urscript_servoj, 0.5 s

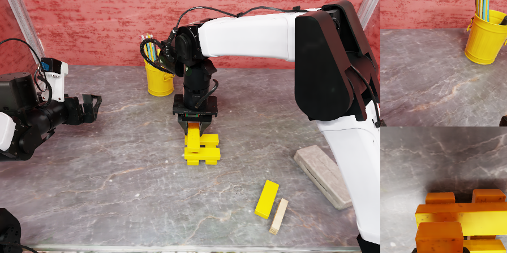R joints 42 131 113 -71 -1 44, 327 -3 65, 0 1 -100, -2 -100 -1, 29. L joints 5 87 19 50 17 -2, 380 285 117, 93 -22 -30, -20 -97 11, 90. Camera -123 14 495, 73 -1 -68, 0 -100 2
servoj([0.7411, 2.2917, 1.9642, -1.2403, -0.0166, 0.7658]) # right
rq_move(173) # right
servoj([0.0870, 1.5257, 0.3402, 0.8791, 0.3051, -0.0271]) # left
rq_move(0) # left

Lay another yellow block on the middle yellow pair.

servoj([0.7465, 2.3128, 1.9365, -1.1988, -0.0165, 0.7668]) # right
rq_move(202) # right
